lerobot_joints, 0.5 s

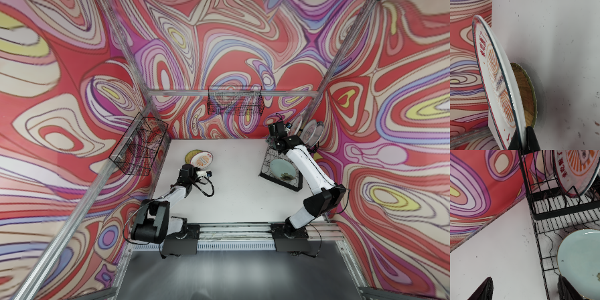R joints 20 94 101 -55 29 48, 425 -241 320, 72 -27 -64, -53 -81 -26, 60. L joints -8 75 27 15 5 79, 355 239 108, 81 -19 -55, -58 -12 -81, 5. Camera -120 63 892, 64 -1 -77, 0 -100 0
{"right_j1.pos": 20.0, "right_j2.pos": 94.2, "right_j3.pos": 101.1, "right_j4.pos": -54.9, "right_j5.pos": 29.3, "right_j6.pos": 48.5, "right_grip.pos": 65, "left_j1.pos": -8.0, "left_j2.pos": 74.7, "left_j3.pos": 26.5, "left_j4.pos": 15.3, "left_j5.pos": 4.6, "left_j6.pos": 78.6, "left_grip.pos": 5}

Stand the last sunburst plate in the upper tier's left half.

{"right_j1.pos": 21.7, "right_j2.pos": 95.0, "right_j3.pos": 104.0, "right_j4.pos": -63.4, "right_j5.pos": 2.4, "right_j6.pos": 52.2, "right_grip.pos": 65, "left_j1.pos": -11.3, "left_j2.pos": 79.6, "left_j3.pos": 34.9, "left_j4.pos": 20.3, "left_j5.pos": 28.0, "left_j6.pos": 84.6, "left_grip.pos": 0}
